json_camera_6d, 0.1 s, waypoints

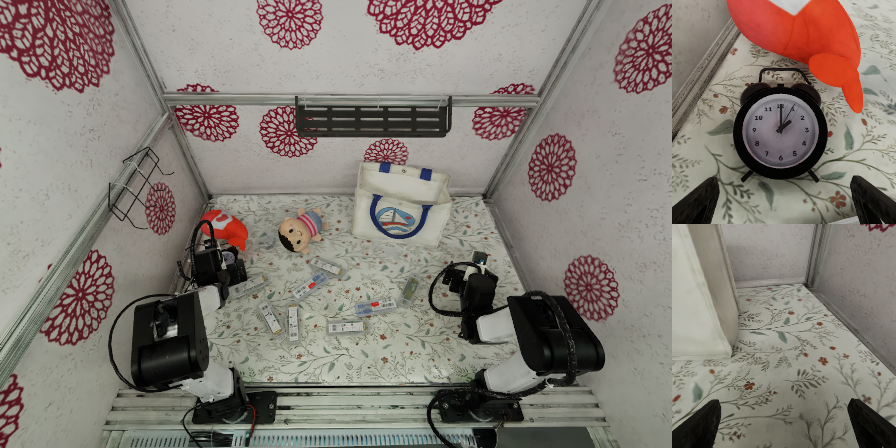R 406 137 922, 30 -50 81, 95 20 -23, 92. L -353 146 947, -22 -11 97, 95 -24 19, 92. Camera 886, 0 -64 -77
{"right": {"position": [0.406, 0.137, 0.922], "rotation": [0.049, -0.841, -0.538, 0.954, 0.199, -0.225], "gripper": 0.092}, "left": {"position": [-0.353, 0.146, 0.947], "rotation": [-0.212, -0.965, -0.154, 0.952, -0.239, 0.190], "gripper": 0.092}}

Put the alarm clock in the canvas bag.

{"right": {"position": [0.406, 0.137, 0.922], "rotation": [0.049, -0.841, -0.538, 0.954, 0.199, -0.225], "gripper": 0.092}, "left": {"position": [-0.357, 0.153, 0.951], "rotation": [-0.208, -0.973, -0.098, 0.956, -0.223, 0.191], "gripper": 0.092}}
